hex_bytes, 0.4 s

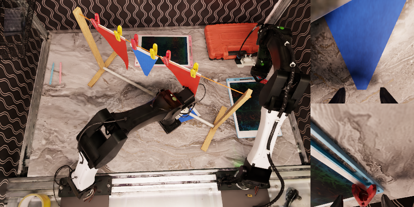R 470 829 461, 26 95 -17, 52 1 85, 47. L 41 840 237, 0 100 0, 58 -1 -81, 45. Camera 866, -1 93 37, 100 1 0

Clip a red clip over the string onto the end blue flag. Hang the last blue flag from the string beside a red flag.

80C8048457EF7E98087D681D7FD86580180380F85D
